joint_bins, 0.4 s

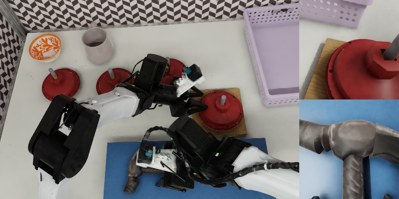R joints 53 93 56 -19 -22 -29, 189 48 92, 0 63 -78, 100 -2 -2, 60. L joints -29 127 80 4 47 21, 404 -56 62, 8 -88 -47, -96 -20 21, 50. Camera -3 -6 847, 46 11 -88, 6 -99 -10

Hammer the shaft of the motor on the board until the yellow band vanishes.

119 105 146 92 130 133 163 128 110 138 100 128 133 136
